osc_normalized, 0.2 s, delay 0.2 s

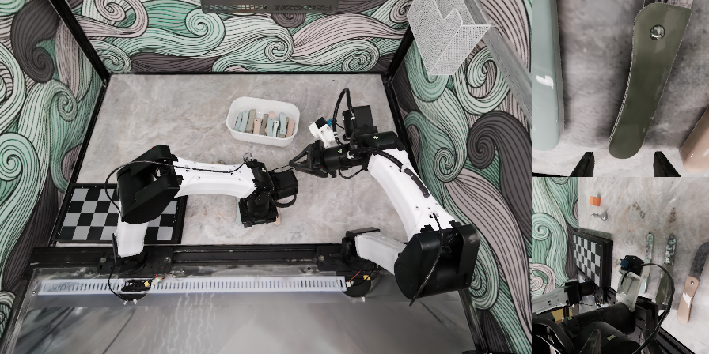R 202 -139 199, 13 81 -56, 7 -58 -81, 30. L 109 -38 22, -8 0 -100, 19 -98 -1, 44. Camera -174 -45 847, 47 -2 -88, -1 -100 1

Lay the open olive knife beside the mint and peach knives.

[-0.001, -0.003, -0.006, -0.012, 0.005, -0.003, 0.34, 0.047, 0.000, 0.218, 0.021, -0.081, 0.001, 0.04]
